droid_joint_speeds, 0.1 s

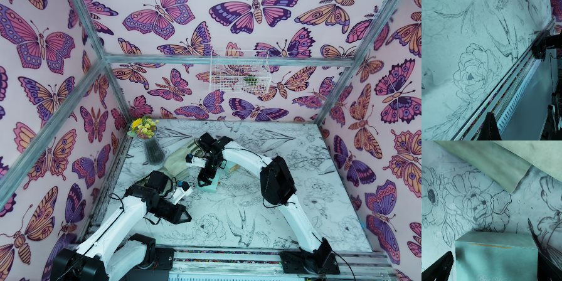R joints 45 142 124 -61 -19 -28, 332 106 42, -11 37 -92, 95 -22 -20, 95. L joints -13 57 32 -57 45 10, 116 150 108, -9 -72 -69, -42 -61 68, 0. Camera -120 68 861, 64 1 -77, 2 -100 1

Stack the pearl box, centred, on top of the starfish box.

[0.07, -0.13, -0.27, 0.27, 0.22, 0.11, 0.00, 0.00, 0.00, 0.00, 0.00, 0.00, 0.00, 1.00]
